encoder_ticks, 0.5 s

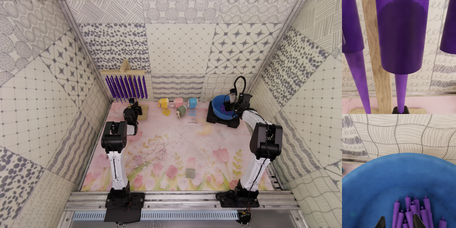R joints -9 116 87 -5 -16 -9, 576 -344 155, 83 15 -54, 16 -99 -2, 27. L joints 1 127 67 59 3 1, 594 310 137, 100 -2 -2, -2 -100 0, 3. Camera -119 61 881, 63 0 -77, 0 -100 0
1950,3363,3038,1990,1870,1944,27,2055,3496,2811,2719,2077,2061,3

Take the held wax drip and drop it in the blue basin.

2056,3137,2836,2074,1800,1971,28,2025,3411,2588,2850,2088,2061,0
